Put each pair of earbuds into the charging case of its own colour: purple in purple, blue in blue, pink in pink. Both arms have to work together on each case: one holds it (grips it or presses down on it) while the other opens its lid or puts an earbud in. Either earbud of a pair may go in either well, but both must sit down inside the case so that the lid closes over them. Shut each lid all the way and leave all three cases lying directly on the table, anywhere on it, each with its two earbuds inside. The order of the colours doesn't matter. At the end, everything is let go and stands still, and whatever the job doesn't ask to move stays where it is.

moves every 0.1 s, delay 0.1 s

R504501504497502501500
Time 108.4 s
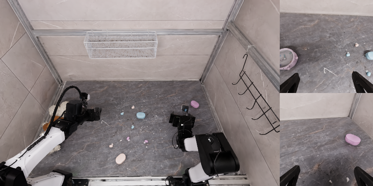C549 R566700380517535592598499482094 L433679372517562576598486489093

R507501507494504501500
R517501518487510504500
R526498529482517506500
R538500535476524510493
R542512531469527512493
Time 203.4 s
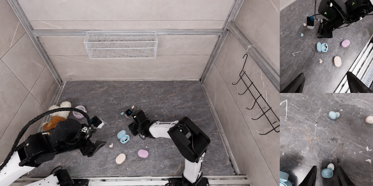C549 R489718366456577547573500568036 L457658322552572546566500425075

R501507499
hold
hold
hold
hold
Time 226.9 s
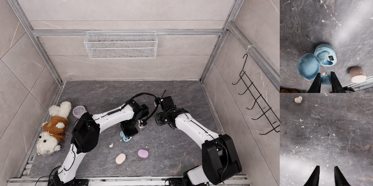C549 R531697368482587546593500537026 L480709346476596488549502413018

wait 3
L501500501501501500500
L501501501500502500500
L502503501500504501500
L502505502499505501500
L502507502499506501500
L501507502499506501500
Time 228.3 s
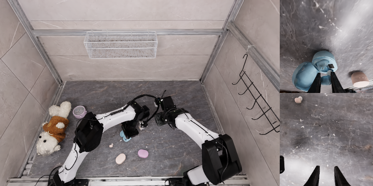C549 R531697368482587546593500537026 L481712346476596488547501412018

L498507499500503502500
L497506498500503502500
L496506498500503502500
L496505498499503502500
L496504498500503502500
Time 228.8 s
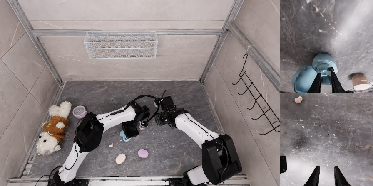C549 R531697368482587546593500537026 L482713347476596488547501412018

L497503499
L497502499
hold
hold
hold
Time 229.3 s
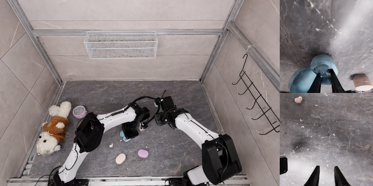C549 R531697368482587546593500537026 L481714346474596489544501410018

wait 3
R500494500
R500489500
R500475500 L500498500500499500514
R500464499 L500497500500499500506
R501465497 L501489499
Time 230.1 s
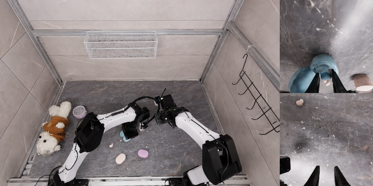C549 R530693369482587546593500537026 L481715346474596489544502410025

R502471494 L502482499
R503485491 L503466499500499499504
R503492491 L504454499501498498500
R502495493 L501453499505492496521
R501494495 L497455499508487494519
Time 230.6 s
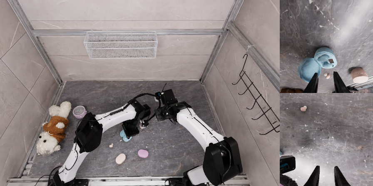C549 R530686369482588545593500537026 L482707347475596490545503411036

R501493497 L495466501514480491537
R501493498 L495475505519475489528
R501493498 L497491509520476489530
R500494499 L503503515520478489516
R500497500 L507508516516484491510
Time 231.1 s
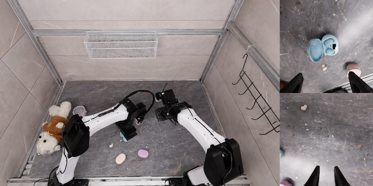C549 R531685368482587545593500537026 L478702345482598501564512424088

L509508516512489492500
L511500514510493493500
L509494511507496494500
L507491509506497495500
L505490507505498496500
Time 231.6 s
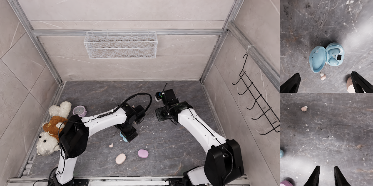C549 R531684368482587545593500537026 L478706348484599506570515430090

L504490506504498496500
L504490505504498496500
L504491504504498496500
L503492503503499497500
L501495502
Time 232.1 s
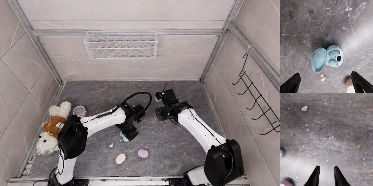C549 R531684368482587545593500537026 L480704349487599509571516432090

hold
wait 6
L500505500
L501508500500502500500
L501517501500504500500
L501524501500505501500
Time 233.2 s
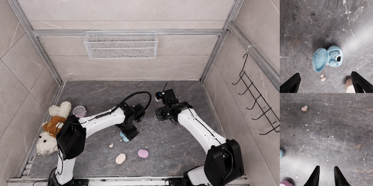C549 R531684368482587545593500537026 L480705349488599510571516432090

L502528502500505500500
L503530503500505500500
L503527503500504500494
L503523503499503501494
L503518502
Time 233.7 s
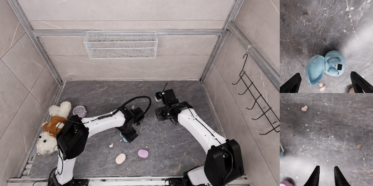C549 R531684368482587545593500537026 L480711349489599511569515429085

L502515501
L501512500
L500511500
L499511500
L500509500
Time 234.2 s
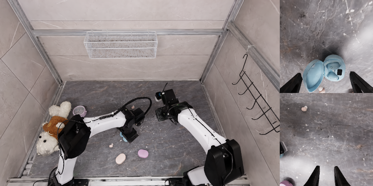C549 R531684368482587545593500537026 L480714349488599510568516429085

L500505500
hold
hold
hold
L500499499501500501500
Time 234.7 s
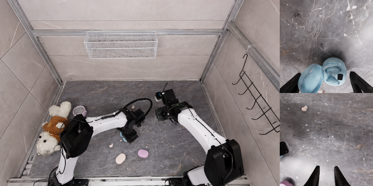C549 R531684368482587545593500537026 L480715349488599510567516428085

L500498498502500502500
L500497498504499504493
L501496497506499505493
L501496497507499507489
L500496498508498508492
L499496499508498508490
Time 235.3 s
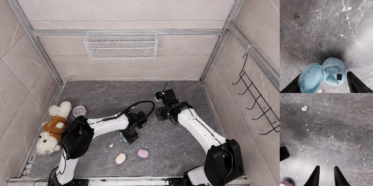C549 R531685368482587545593500537026 L481715348483597517565524428071

L498496499508497508494
L498496499508497508492
L498496500509497509495
L498496499509497509493
L497496499509497509495
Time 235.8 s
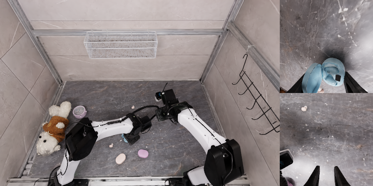C549 R531685368482587545593500537026 L482715348475594524562535430060

L497495499510497509492
L497496499510497509494
L498497499510497509490
L498498499510498509492
L498499499510497509488
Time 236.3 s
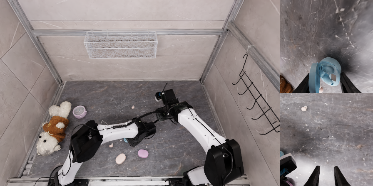C549 R531685368482587545593500537026 L484715346466587535558548434045

L498500499510497508491
L499502500509497507488
L499502500508497506492
L499502499505497504493
L498504499503498503500
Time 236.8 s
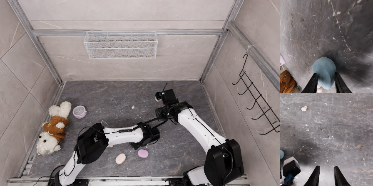C549 R531685368482587545593500537025 L485715346460581542554559440030

L497504499502498502500
L497505499
L497505499
L497505499
L497504499
L497505499
L497504499
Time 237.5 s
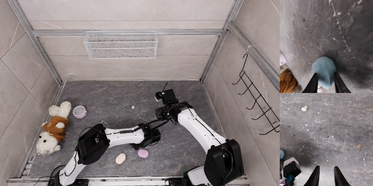C549 R531685368482587545593500537025 L485715346459580544554560441028

L497504499
L498504498
L498504497
L498504497
L498504497
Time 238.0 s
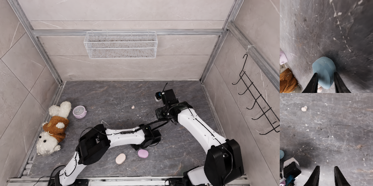C549 R531685368482587545593500537025 L485715346458579545554561442028

L498504497
L498504497498499500508
L498504497498499500508
L498503498498499500505
L499501498
L499501498
L499501498
L499501498498500500512
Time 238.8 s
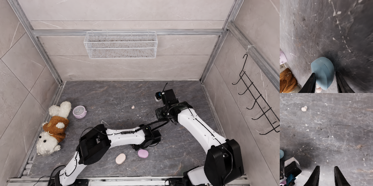C549 R531685368482587545593500537025 L485716346458579545554561442036

L499500498499500500512
L501496497498500500508
L502490496498500499500
L504482493493499494500
L506475491488498488500
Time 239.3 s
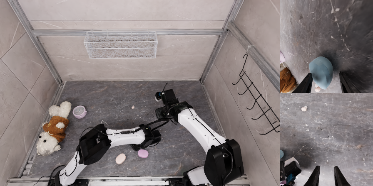C549 R531685368482587545593500537025 L485716344458581541555559441048

L504470487485488482500
L502465483483479477500
L498467477489466477509
L496468474494455478509
L493471471499448481510
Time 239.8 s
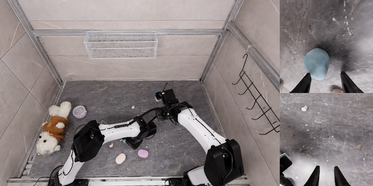C549 R531685368482587545593500537025 L483714338467593513579535449055

L490473470502444483506
L489475473505442484509
L492475476508440483506
L496477480512440482508
L498479482514439483505
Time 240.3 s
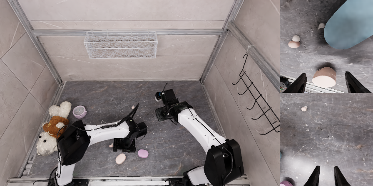C549 R531685368482587545593500537025 L475712322481598489596521519071

L501482487515446484506
L504485492515453486500
L508488499513467489500
L511489504511478491500
L511488509510488493500
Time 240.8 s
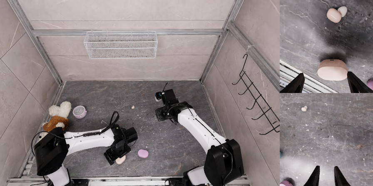C549 R531685368482587545593500537025 L472712315494599491572511568076

L509486509509494494500
L508484509509498494500
L506484508508500495500
L506484508508502495500
L506484508508502495500
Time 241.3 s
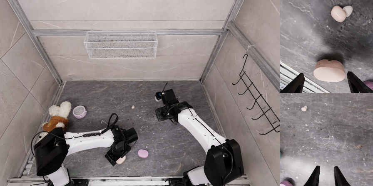C549 R531685368482587545593500537025 L473712315496600492568508573076

L505485507508502496500
L502490507506501498500
L501496506504501500500
L500499504
L501500503
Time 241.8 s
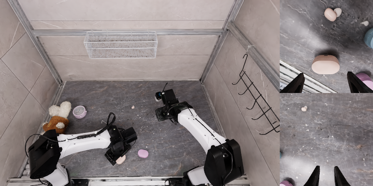C549 R531685368482587545593500537025 L474708317499600499569502572076

L501500502
L502500501
L502500501
hold
hold
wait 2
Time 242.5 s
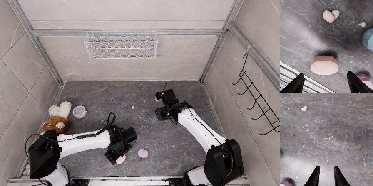C549 R531685368482587545593500537025 L474708317499600500569501572076

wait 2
L500503498
L501505497
L501510495
L500515493
L499519492
L496521492
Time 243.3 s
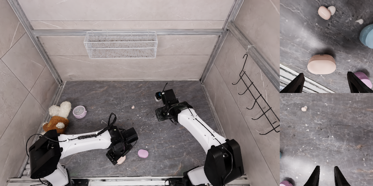C549 R531685368482587545593500537025 L476709317501600501570499571076

L496517494498499502495
L496514495499498501495
L496510496
L494509495
L494507495498499502500
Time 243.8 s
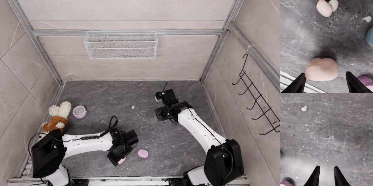C549 R531685368482587545593500537025 L476713317501600501571499571072

L494506495498499502500
L493506495498499503500
L493506495498499503500
L494506495498499502500
L495504496
L498502497
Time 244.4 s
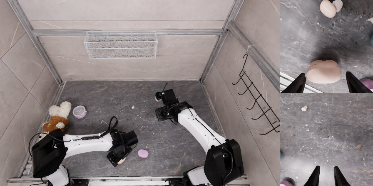C549 R531685368482587545593500537025 L475715316499600500570501571072

hold
hold
hold
L500500499500500500495
L500500499500500500495
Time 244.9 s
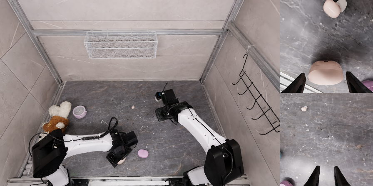C549 R531685368482587545593500537025 L475715315499600499570501572071

L500500500500500500494
L500500500500500500494
L500500500500500500494
L499500500500500500494
L500500500500500500494
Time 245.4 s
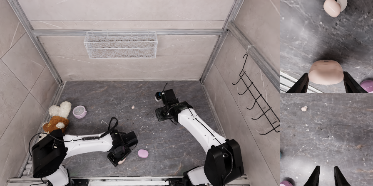C549 R531685368482587545593500537025 L475715315499600499570501572059

L500500500500500500494
L500500500500500500495
L500500500500500500495
R493501497502497500500 L500500500500500500507
R486502494504494501500
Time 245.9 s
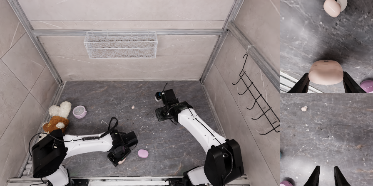C549 R531685369482587546593500537025 L475715315499600499570501572059

R467506486510487504514 L499496501
R449504479515479508514 L498492502499499499500
R433500475521473512520 L491481512495493495500
R424495478525469517512 L484470521492488491500
R418494479526468521518 L471459538487478482500
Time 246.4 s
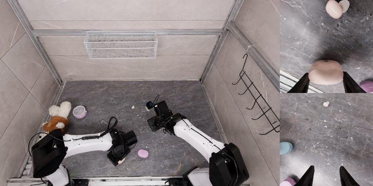C549 R513693357464581547580501560050 L472713318501600495565503576059

R415492480525467524513 L466451549485473474500
R412488480524467527519 L466451551486473469500
R410487480523467530513 L470453547488476468500
R415488479520468530516 L483462532492484472500
R420484478518469531510 L493467521496491477500
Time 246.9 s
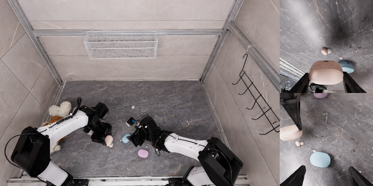C549 R486700345431562538551503586077 L455701338532594487528503596059

R436476484515476528509 L504476508498498484500
R451471488513482524500 L508481503500501489500
R470469494510489518500 L508485502501502493500
R481472499508493513500 L505487503502501495500
R488478501506496509500 L504488504503501496500
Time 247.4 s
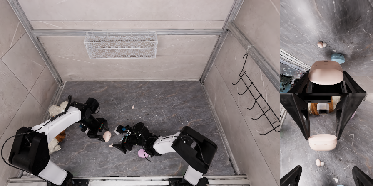C549 R468700339411540523527503596087 L454697340545588485523504597059

R491484501505497506500 L504489505503501496500
R492487502504498505500 L503490504503501497500
R493488502503499504500 L502492503502501498500
R494490502503499504500 L500495501
R495491502502499503500 L500497500
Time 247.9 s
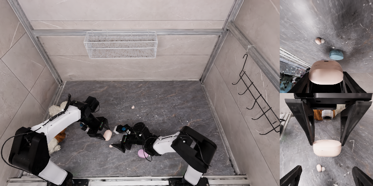C549 R467697339410536523525502597087 L455695341547587486525502597059

R496494501
R498498500
hold
R501502499
R501502500
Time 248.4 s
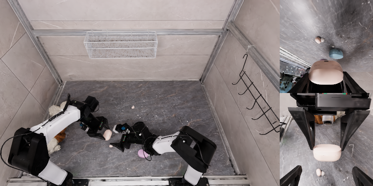C549 R465695339408533522524501597087 L455694341548587487525501597059

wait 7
R498503500
R495504501
R487506503
R480505505
R477503507
R478502509502502501500
R484499509502503502500
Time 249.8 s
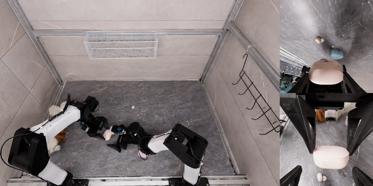C549 R460700339409536519521502598087 L455694341548587487525501597059

R488497508502503502500
R493496506501503502500
R496495505501503502500
R497494505501503502500
R498495504501503502500
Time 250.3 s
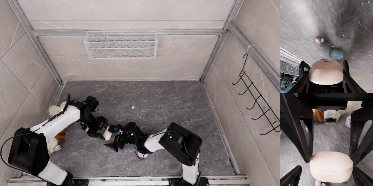C549 R456701340409536520522501598087 L455694341548587487525501597059

R498495504500502502500
R498495504
R498496503
R499497503
R500498502
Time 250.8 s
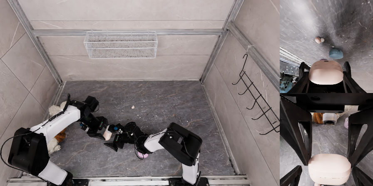C549 R456700341409534522523501597087 L455694341548587487525501597059

R500500501
hold
hold
R500500500500500500494
R500500500500500500494
R500500500500500500488
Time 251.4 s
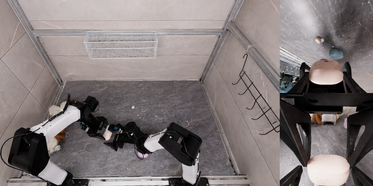C549 R456700341409534522524501597082 L455694341548587487525501597059

R500499500501500500488
R500500500500500500488
R500500500500500500488
R500500500500500500488
R500500500500500500488
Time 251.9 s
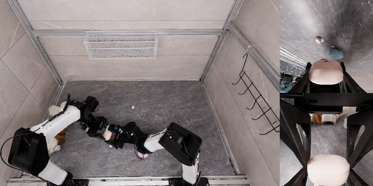C549 R456700341409534522524501597062 L455694341548587487525501597059

R500500500500500500488
R500500499500500500488
R500500499500500500494
R500500499500500500494
R500500499500500500494
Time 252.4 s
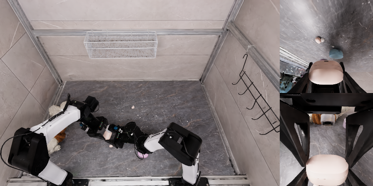C549 R456700341409534523525501597058 L455694341548587487525501597059

R500500499500500500504
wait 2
R500500499500499501500 L499500500499500495500
R500500499501499503500 L498499501498500491500
R500501499502500505500 L497498500496500482500
R500501500502500508500 L497498500494500476500
R502502499502500509500 L498498500492500470500
R504502499501500510500 L499499501492501468500
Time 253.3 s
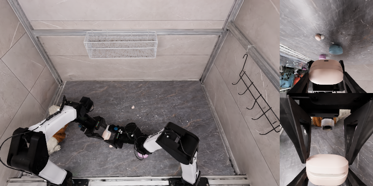C549 R455700341407528523524500597058 L453693341564575484524500597059

R504502499501501509500 L501499501492501469500
R504500500501501509500 L501497502493500470500
R504498500501500507500 L501496502496500477500
R504497500501500506500 L502495501497499482500
R504495500501500505500 L503495501499499487500
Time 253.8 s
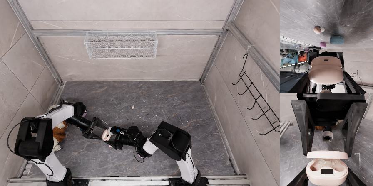C549 R455701341405521524524500597058 L451694342581554479525501597059

R504496499500500504500 L504496501499499491500
R504497500 L504497501499499493525
R504498500 L504498502499499494525
R503500499 L503499501498499494515
R503503499 L502500500497499496500
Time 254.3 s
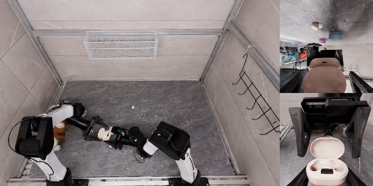C549 R455699341404516524524501597058 L452693342585549479525498597083

R502504500 L501500500497499498500
R502503501
R501503501 L498501499500499508500
R501503501 L496503499502499517500
R501503501 L493507500507500534500
